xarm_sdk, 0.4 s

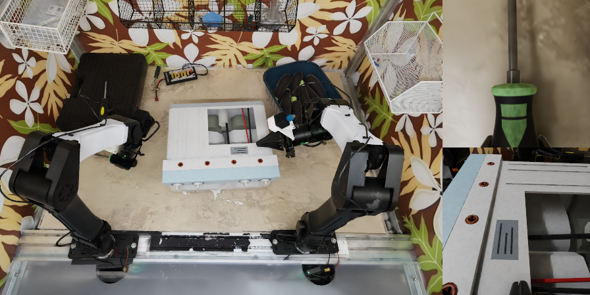R 252 -170 180, -3 93 -37, 100 3 0, 0. L 276 286 29, 8 43 -90, 96 -28 -5, 31. Camera -113 -36 834, 48 -2 -88, -2 -100 1
right.set_servo_cartesian([251.6, -170.5, 180.0, 179.5, -68.5, 92.3])
right.set_gripper_position(0)
left.set_servo_cartesian([276.2, 285.9, 29.4, -177.0, -26.0, 72.3])
left.set_gripper_position(288)

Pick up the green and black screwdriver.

right.set_servo_cartesian([248.9, -175.4, 161.5, 180.2, -64.3, 92.7])
left.set_servo_cartesian([280.0, 286.3, 17.5, -179.1, -28.0, 73.9])
left.set_gripper_position(0)
